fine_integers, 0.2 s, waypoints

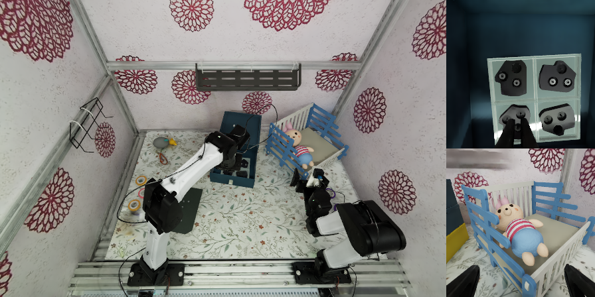R 357 -311 143, 99 -15 -4, -15 -99 -1, 94. L 357 31 193, 33 -9 -94, -20 -98 2, 6. Camera -116 62 882, 64 -1 -77, -1 -100 0
35737,-31108,14302,21878,-1819,21056,9360,35664,3102,19330,30214,-3034,5338,593

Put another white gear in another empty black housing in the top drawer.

35744,-31101,14317,21877,-1824,21066,9360,35841,2878,18961,30455,-2867,5326,0
